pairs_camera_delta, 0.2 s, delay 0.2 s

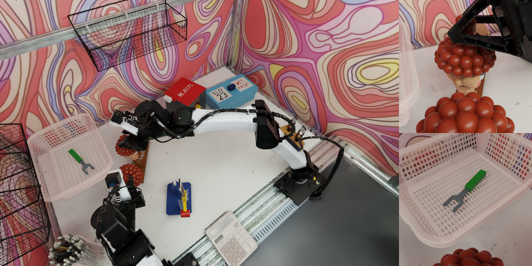R -265 19 713, -88 22 42, 7 -82 57, 49. L -231 148 643, -22 -63 74, 97 -20 12, 25. Camera 805, -1 -58 -81

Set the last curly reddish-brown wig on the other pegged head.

R: position x=+35 y=-29 z=-39 rotation rx=-0.1 ry=-5.6 rz=+0.5 grip=+1 | L: position x=-5 y=-16 z=-8 rotation rx=-7.0 ry=+1.3 rz=-3.2 grip=-25
